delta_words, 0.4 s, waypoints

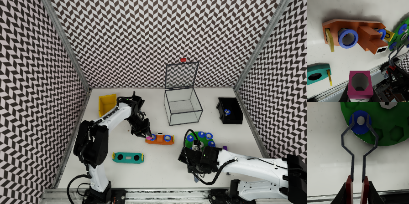R 201 804 243, 5 97 26, 100 -4 -3, 27. L -35 764 390, 50 84 -23, 87 -48 13, 23. Camera 886, -1 77 63, 100 1 0

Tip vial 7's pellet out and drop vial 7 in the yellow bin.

R near 1 tipaway 0 close 1 L left 56 up 21 away 59 tipaway 15 ccw 4 tipleft 8 close 6
